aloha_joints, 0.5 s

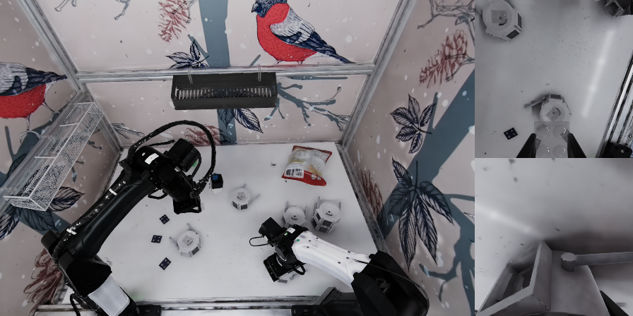R joints 40 76 36 -50 1 13, 142 -191 31, -1 -1 -100, 45 -89 1, 78. L joints -35 98 109 -88 12 38, 259 81 259, 6 -28 -96, -96 -27 1, 27. Camera -97 -62 895, 65 2 -76, 0 -100 -3
[-0.608, 1.714, 1.907, -1.531, 0.203, 0.665, 0.29, 0.698, 1.330, 0.632, -0.881, 0.015, 0.221, 0.81]

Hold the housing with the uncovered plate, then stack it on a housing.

[-0.608, 1.714, 1.907, -1.531, 0.203, 0.665, 0.23, 0.583, 1.213, 0.733, -0.891, -0.250, 0.002, 0.69]
